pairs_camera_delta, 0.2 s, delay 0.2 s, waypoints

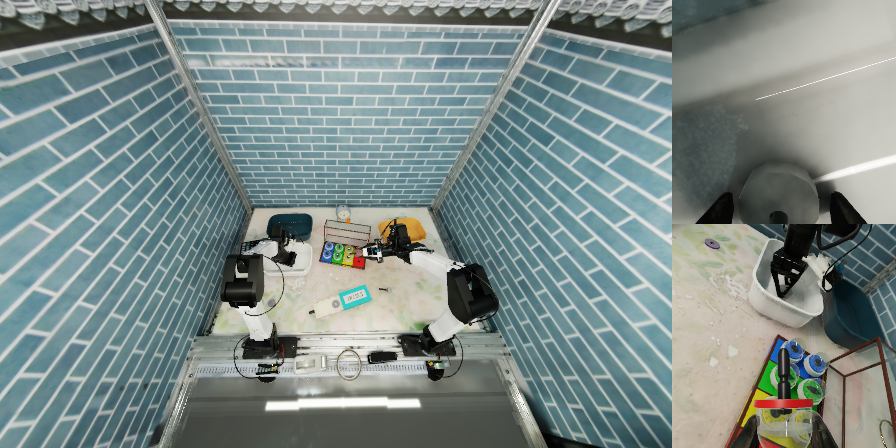R 108 127 851, -91 16 38, -11 -98 16, 30. L -240 186 975, 7 42 90, 96 21 -17, 57. Camera 891, 1 -63 -77

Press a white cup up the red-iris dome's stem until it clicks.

R: position x=+0 y=-1 z=+0 rotation rx=-0.3 ry=+0.5 rz=+0.3 grip=-11 | L: position x=-1 y=+0 z=+1 rotation rx=+0.2 ry=-0.5 rz=-0.6 grip=-7
